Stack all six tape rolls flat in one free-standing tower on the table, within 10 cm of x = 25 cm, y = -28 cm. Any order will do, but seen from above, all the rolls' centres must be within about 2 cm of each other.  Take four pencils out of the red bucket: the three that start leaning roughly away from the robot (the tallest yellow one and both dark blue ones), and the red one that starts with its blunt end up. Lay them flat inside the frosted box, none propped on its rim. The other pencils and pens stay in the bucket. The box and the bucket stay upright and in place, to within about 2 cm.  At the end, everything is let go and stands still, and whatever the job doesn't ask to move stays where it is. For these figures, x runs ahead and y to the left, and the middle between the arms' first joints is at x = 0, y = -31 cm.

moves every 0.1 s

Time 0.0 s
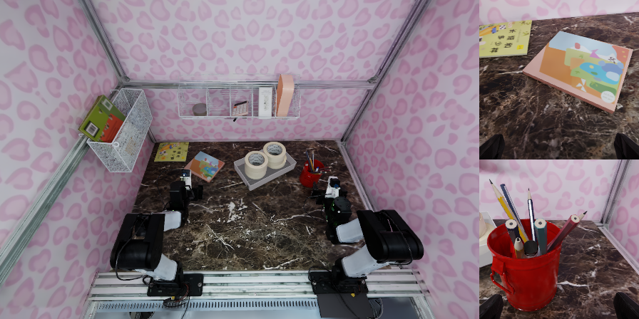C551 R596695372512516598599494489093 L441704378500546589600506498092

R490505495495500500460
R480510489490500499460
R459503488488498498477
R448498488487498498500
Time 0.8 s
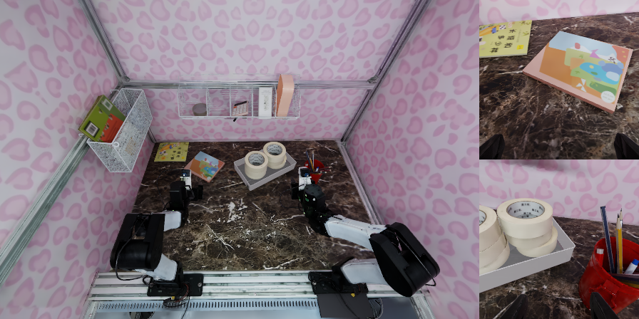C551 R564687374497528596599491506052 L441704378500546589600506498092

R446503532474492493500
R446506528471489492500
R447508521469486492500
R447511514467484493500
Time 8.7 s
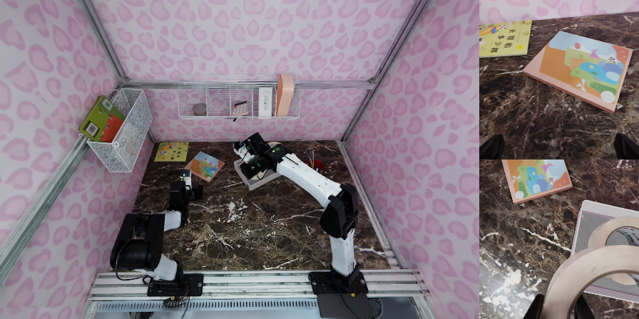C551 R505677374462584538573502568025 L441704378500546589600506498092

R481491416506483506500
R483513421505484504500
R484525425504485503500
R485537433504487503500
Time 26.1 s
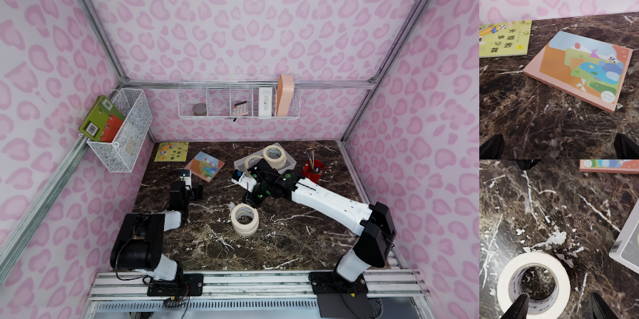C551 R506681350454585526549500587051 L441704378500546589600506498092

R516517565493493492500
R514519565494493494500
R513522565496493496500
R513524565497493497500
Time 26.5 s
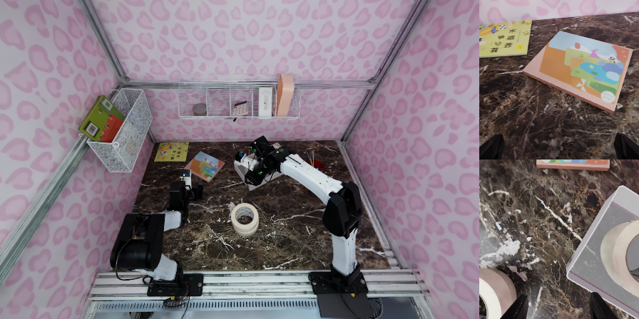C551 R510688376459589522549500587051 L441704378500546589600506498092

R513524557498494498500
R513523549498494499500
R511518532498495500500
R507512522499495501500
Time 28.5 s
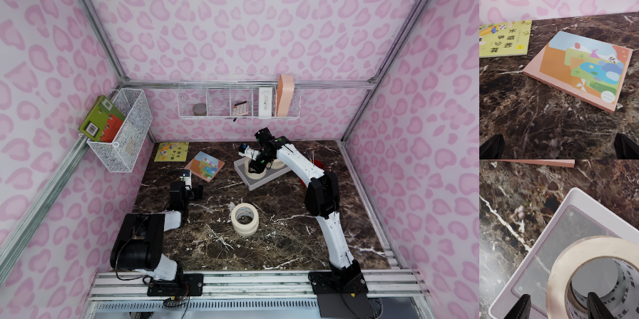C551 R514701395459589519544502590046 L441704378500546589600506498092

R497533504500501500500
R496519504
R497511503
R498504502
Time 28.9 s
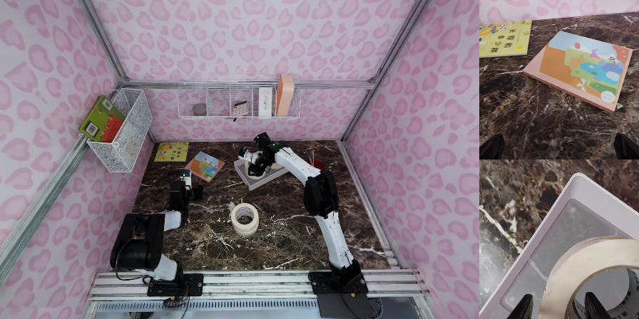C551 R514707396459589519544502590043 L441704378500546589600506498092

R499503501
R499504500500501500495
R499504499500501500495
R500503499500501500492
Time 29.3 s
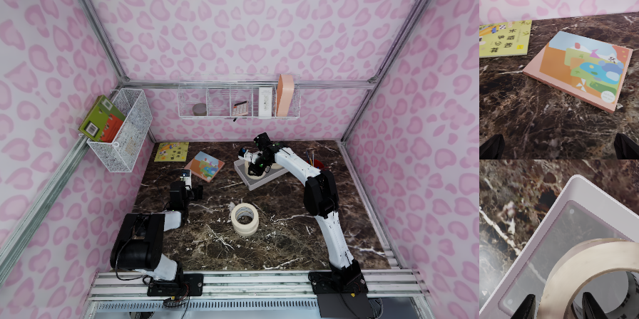C551 R513707396459589519544501590038 L441704378500546589600506498092

R500502499500501500492
R500498501500501500492
R500497500500501500492
R501497500500501500492
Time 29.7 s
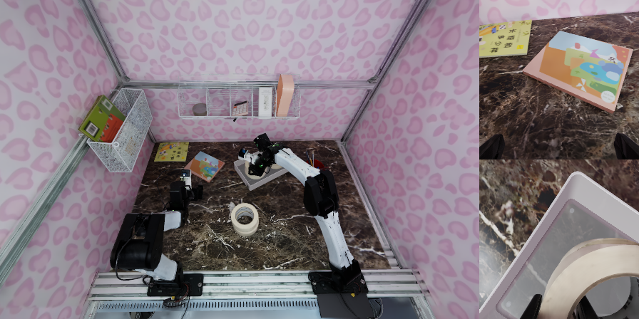C551 R513708396458589520545501589027 L441704378500546589600506498092

R501498500500500499492
R502498499500500499492
R501498499500500499495
R501498499500500499495
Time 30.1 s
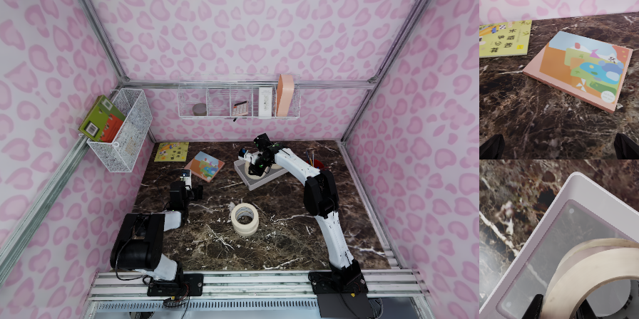C551 R513708396458589520545501589026 L441704378500546589600506498092

R503489497499500498506
R505480494497500498500
R502469499500500499500
R497462505503500501500
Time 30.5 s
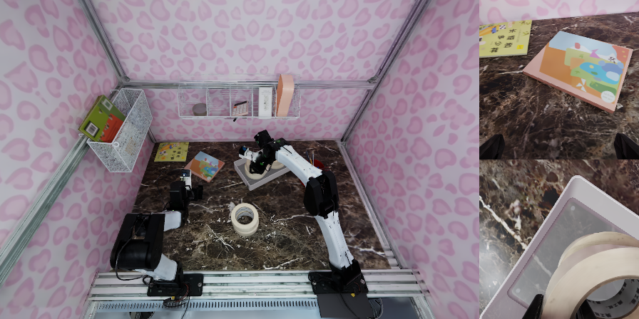C551 R514701395460590518545502589026 L441704378500546589600506498092

R497475505503500501500
R498490503
R500505500
R499506501
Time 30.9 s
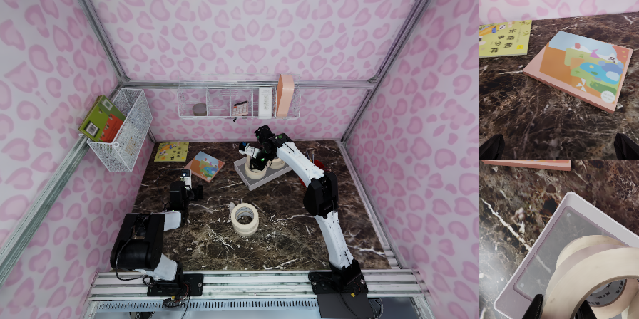C551 R514696396460589519546501589026 L441704378500546589600506498092

R498503503
R497502504
R497501505
R497501504
R497500504
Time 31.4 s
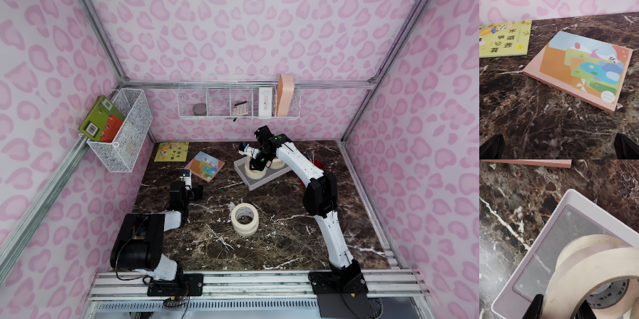C551 R514697396460590519546502589026 L441704378500546589600506498092

R498498503
R498498502
R499498501
R499498501
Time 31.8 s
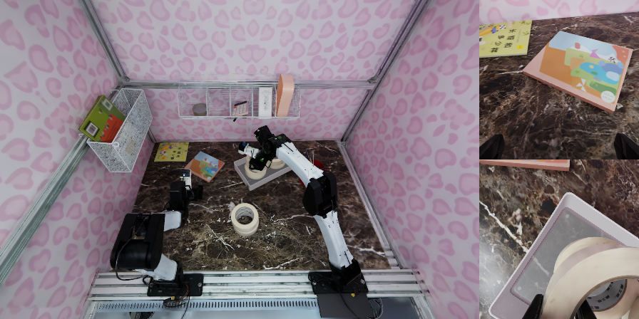C551 R514697396460589520546501589026 L441704378500546589600506498092

hold
hold
hold
hold
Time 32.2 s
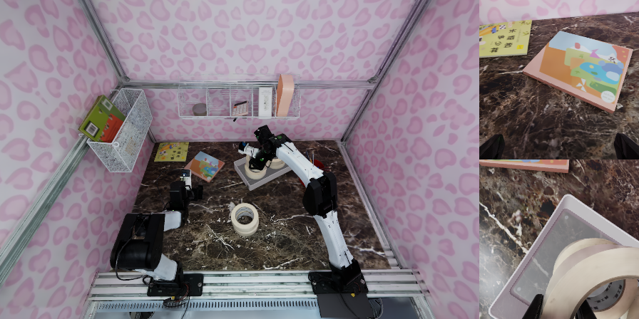C551 R514697397459589520546500589026 L441704378500546589600506498092

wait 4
R500490491
R499478485
R493464467
R488448452
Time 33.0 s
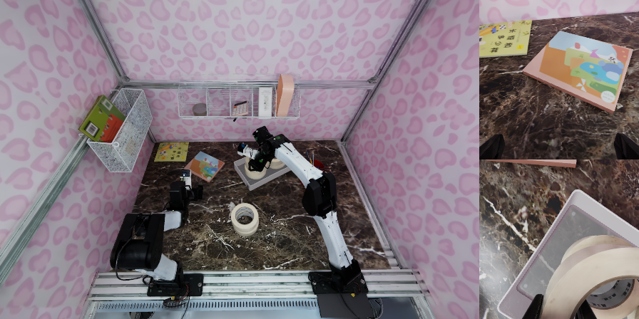C551 R512696392461591517545502589026 L441704378500546589600506498092

R484438435503500502500
R483435427505501503500
R484447423505502504500
R484460426504504504500
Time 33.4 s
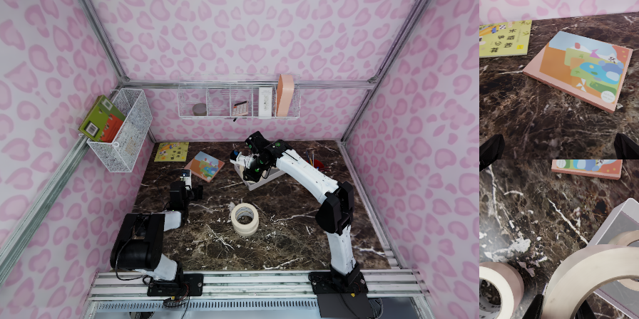C551 R505681367460590517542501591026 L441704378500546589600506498092

R483477428504505504500
R482487429504505505500
R482501432504505506500
R481508436504506507500
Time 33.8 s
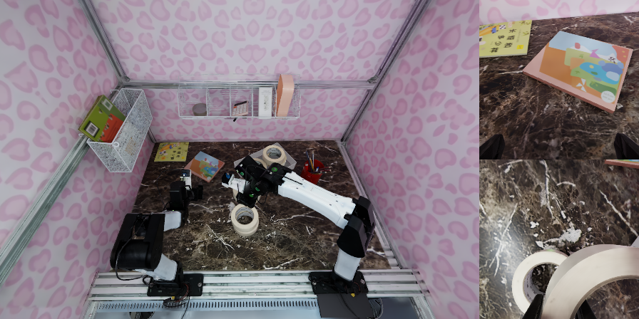C551 R499681340460590516539501592026 L441704378500546589600506498092

R485520452504507507500
R488528465504508506500
R495526485504508505500
R498520498504508505500
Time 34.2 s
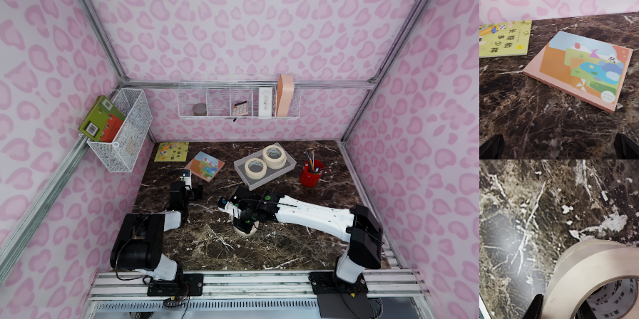C551 R497693325462591515541502591026 L441704378500546589600506498092

R498509507504507506500
R498505507504505506500
R499504505504503504500
R502505503503502503500
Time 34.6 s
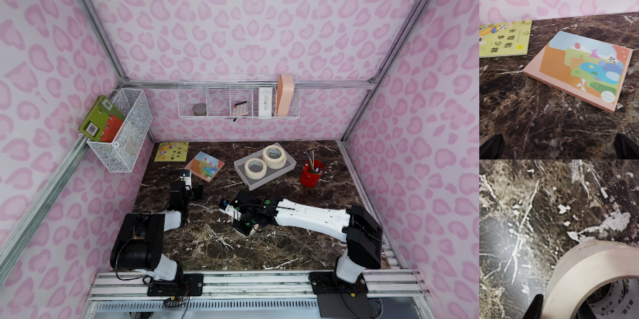C551 R497699326461590518544501590026 L441704378500546589600506498092

R502502503503502502500
R502500503502502502500
R502497503502502502500
R502498502502502502500
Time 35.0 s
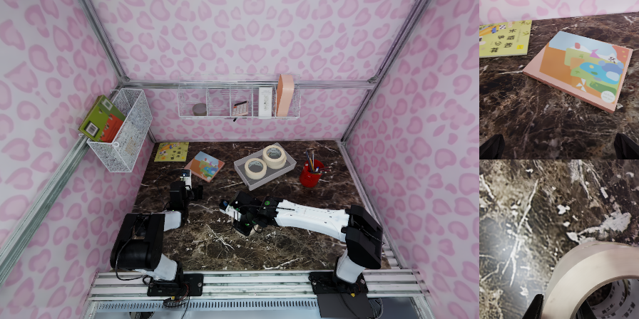C551 R497699326460590518545501590026 L441704378500546589600506498092

R503498502502502501526
R503498502502502501526
R503498501501501501516
R504498500
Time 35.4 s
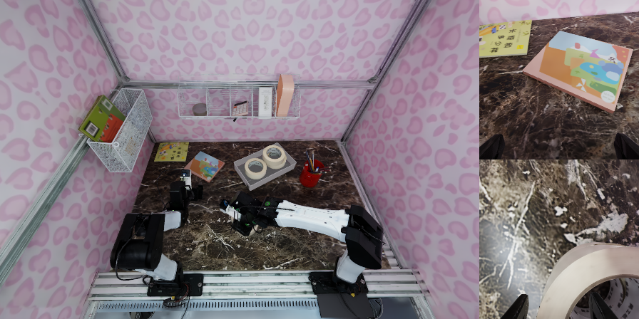C551 R497700327460589520546500589051 L441704378500546589600506498092

R503497499
R502497500
hold
hold
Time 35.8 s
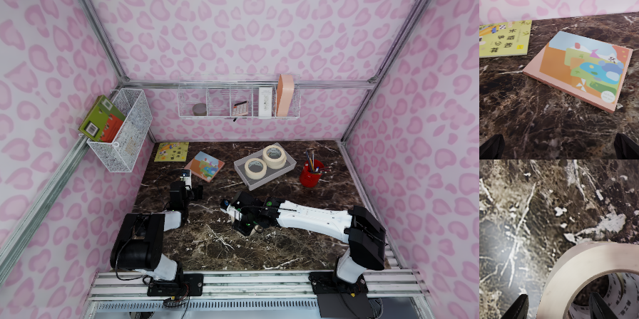C551 R497699327459589521546500589051 L441704378500546589600506498092

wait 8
R506490496499500498500
R512478493498500496500
R515461496499502497500
R512446501501504500500
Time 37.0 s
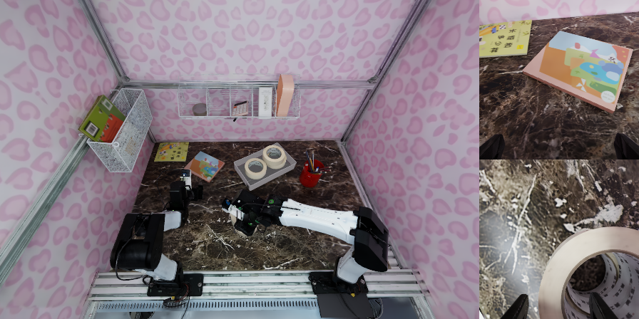C551 R500693325462591519546500589051 L441704378500546589600506498092

R516444520501509502500
R523449537501513502500
R530467562500518500500
R532481574499519499500
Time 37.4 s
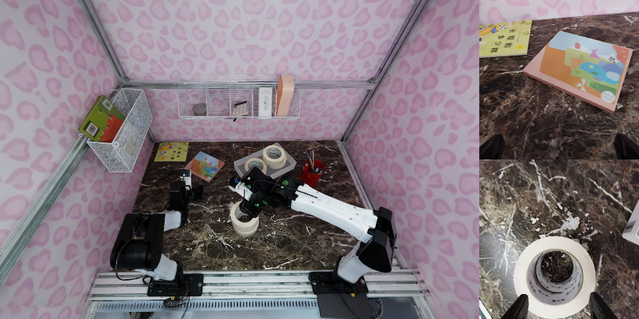C551 R506676340461588528559501581051 L441704378500546589600506498092

R528498580498517497500
R523514582497515496500
R521524581497513496500
R520525581499513497500
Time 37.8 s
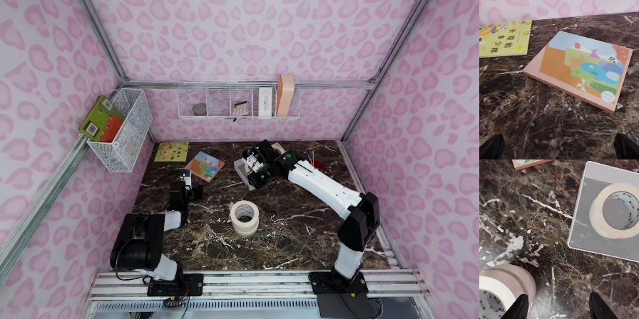C551 R515677364469589534574500567051 L441704378500546589600506498092

R519523582502512500500
R519522583504512501500
R521524584506513503500
R522525586508513504500
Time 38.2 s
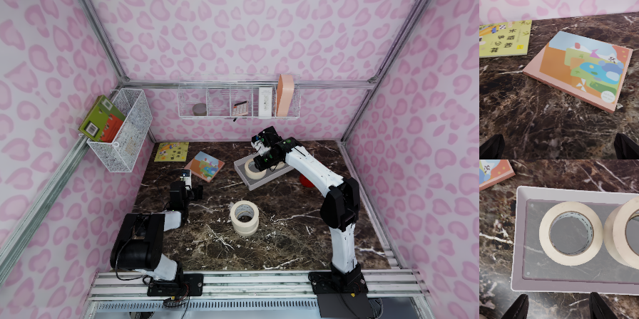C551 R524685390476588540585499553051 L441704378500546589600506498092

R522526577508513504500
R522525570507512504500
R515520552505509503500
R509515539504506503500
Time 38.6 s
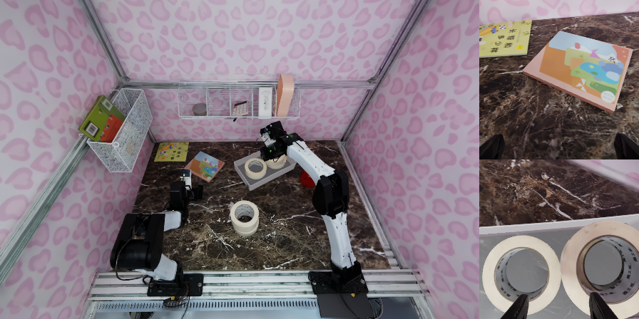C551 R533693413479585548591499541051 L441704378500546589600506498092

R503510523503503502500
R499506514502502502500
R496505509
R496505509
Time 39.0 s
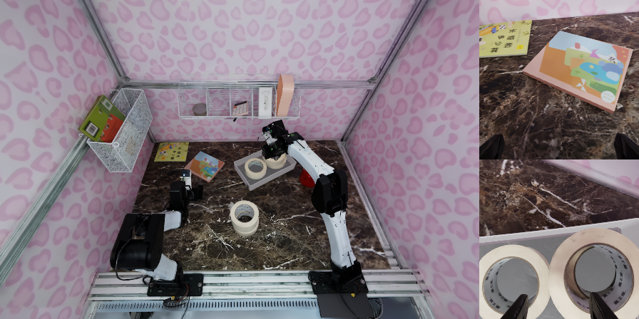C551 R535694415480585549592500539051 L441704378500546589600506498092

R496506508
R496507508
R497508506
R498506504
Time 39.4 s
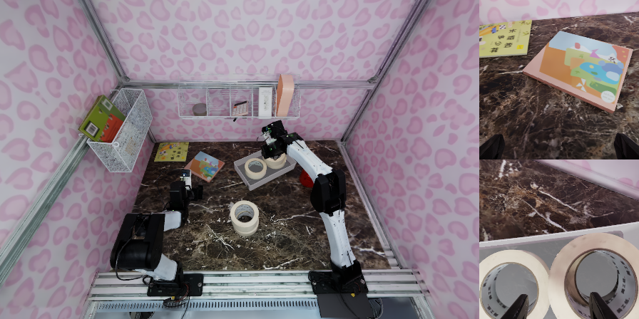C551 R534695417479584550592500538051 L441704378500546589600506498092

R499501502
R499497501
R500497501
R500498500
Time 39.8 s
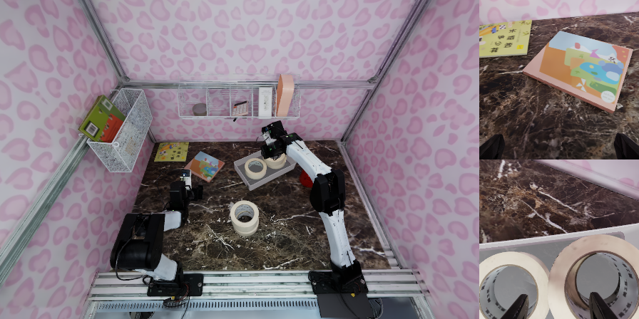C551 R534696418479584550592500538051 L441704378500546589600506498092

hold
R500498500
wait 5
R499508503
R498515507501500500500
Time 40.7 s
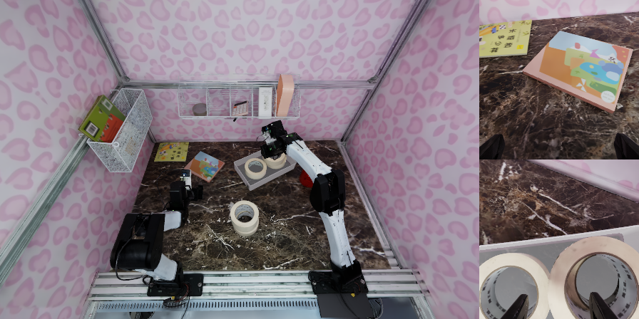C551 R534695418479584550592500538051 L441704378500546589600506498092

R498524509501500500495
R498533509500500500495
R500536505498500499493
R500535502497500498500
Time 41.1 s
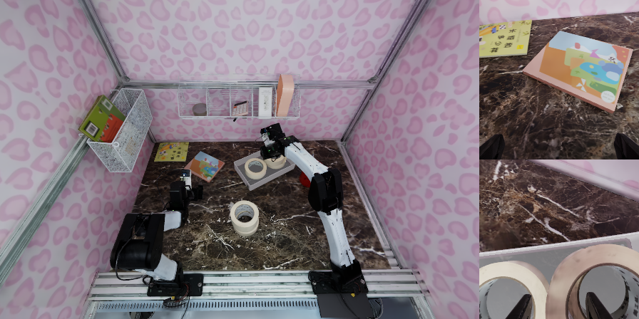C551 R533701420479583551592500538044 L441704378500546589600506498092

R500525500
R501517500
R502512500
R502512499
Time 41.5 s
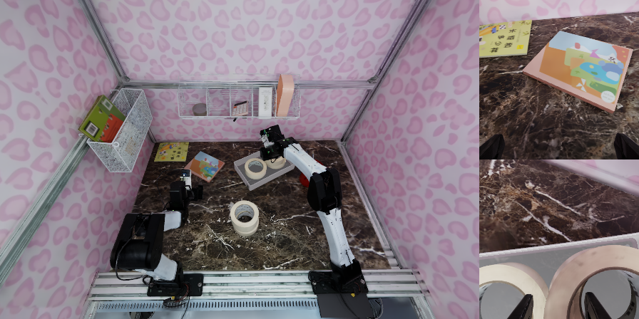C551 R533704421479583551592500538043 L441704378500546589600506498092

R502513498498499499495
R502512498498499499495
R501511498498499499492
R500508499499500499492
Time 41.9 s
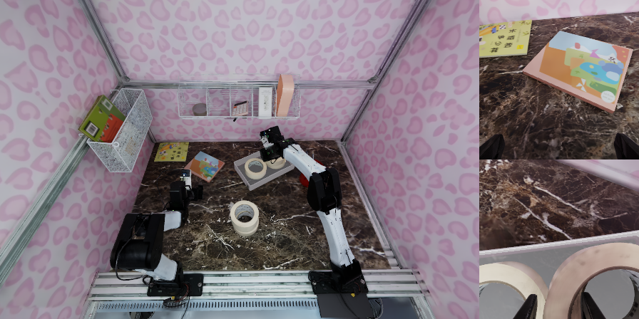C551 R533706420479584550592500538034 L441704378500546589600506498092

R500505499499500500492
R501502499500500500492
R501501499500500500492
R500501498499499500492
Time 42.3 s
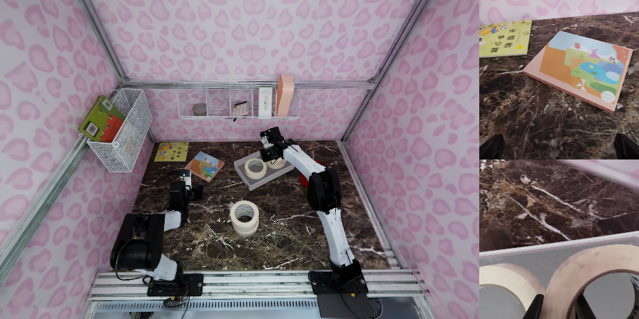C551 R533707421480584551593500538025 L441704378500546589600506498092

R500501497499500500492
R500500497499500500495
R500500497499500500495
R502493495497500499506
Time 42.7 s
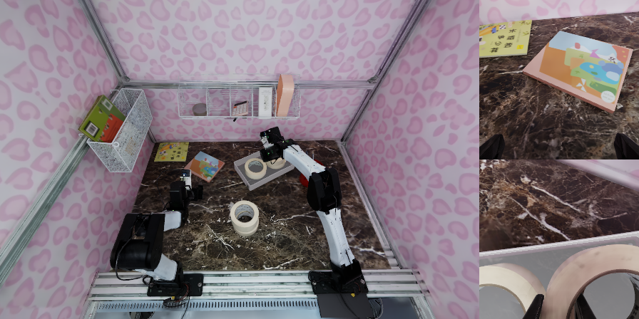C551 R533707421480584551593500538025 L441704378500546589600506498092

R503485492496500498500
R502472495497500499500
R499460502501500501500
R498464507504500502500
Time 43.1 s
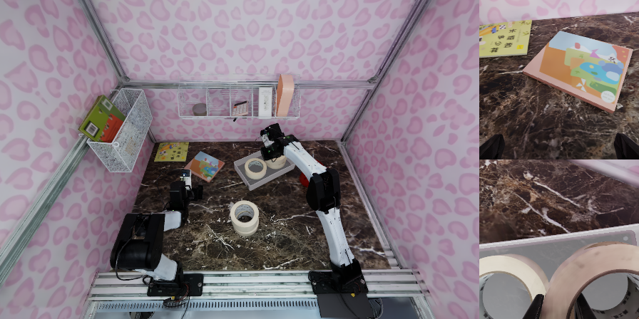C551 R533701419480586547593500538025 L441704378500546589600506498092

R498474505504500501500
R499487503
R499488504
R498486507504500501500
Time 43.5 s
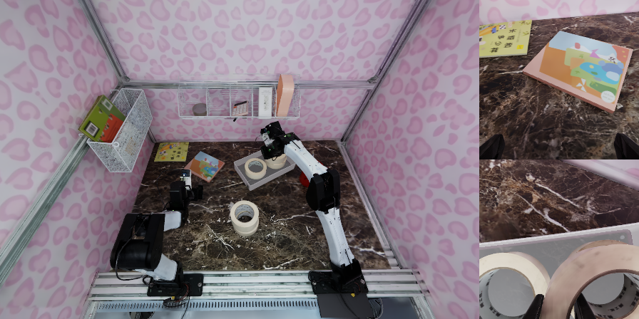C551 R534700419481587546592500538025 L441704378500546589600506498092

R498485508505500502500
R498485507505500502500
R498490505504500501500
R498490504504500501500
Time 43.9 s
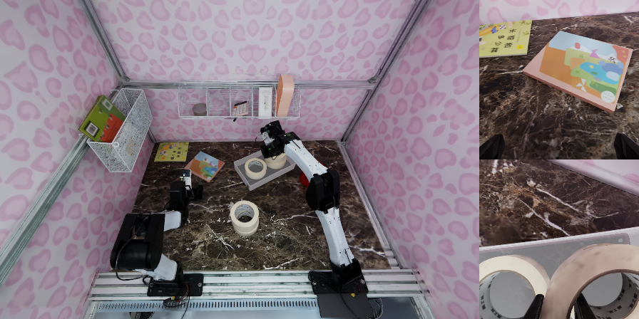C551 R533699419480586547592500538025 L441704378500546589600506498092

R498490504503500501500
R499491503
R500493502
R500497500
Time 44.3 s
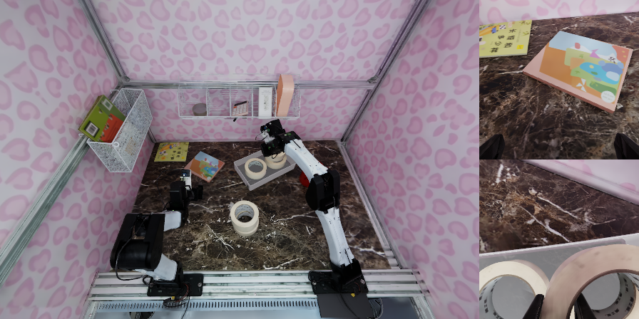C551 R533697421479584550592500538025 L441704378500546589600506498092

hold
hold
R496491488501497500500
R491484477501494500500
R483474455501490499500
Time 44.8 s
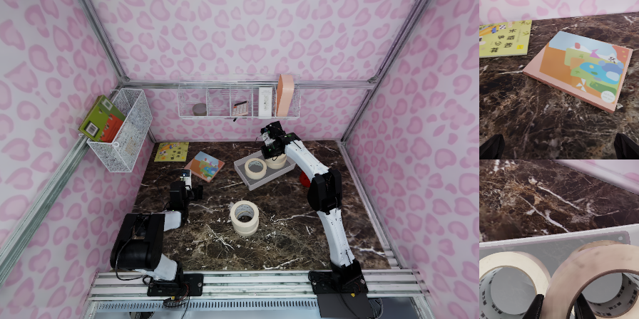C551 R534698416480586547592500540025 L441704378500546589600506498092

R473460442503487500500
R466454430503484501500
R464455426503484501500
R467463424501484501500
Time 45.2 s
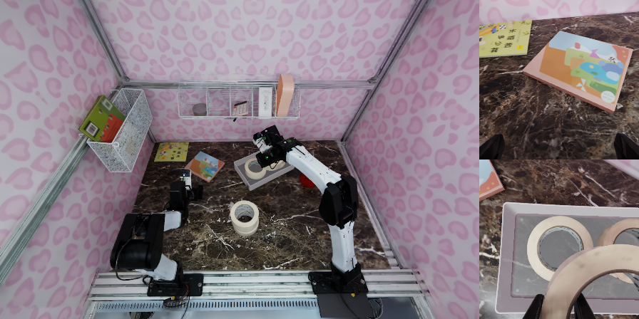C551 R523685394473585545584499553025 L441704378500546589600506498092

R472473423499484500500
R473478422498484499500
R475480420497484498500
R474481419497483499500
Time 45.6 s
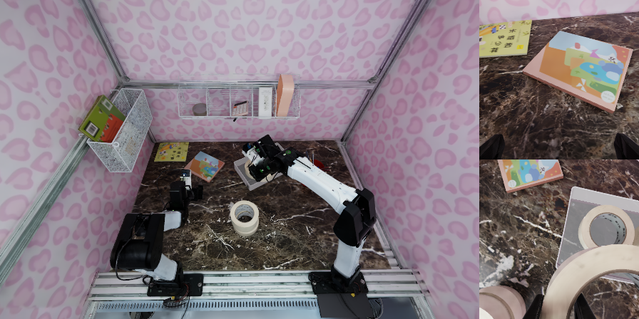C551 R513675371464585540573499568025 L441704378500546589600506498092

R475482418497482499500
R475485421497480501500
R475488425498479503500
R476499432500482502500
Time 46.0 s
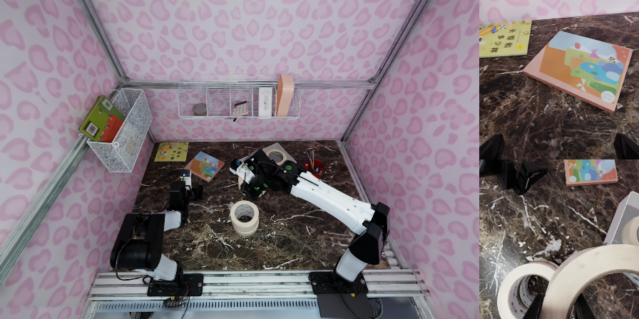C551 R503669346454583531557501582025 L441704378500546589600506498092

R477508437502486502500
R480524451502491501500
R484536463502495501500
R493538483
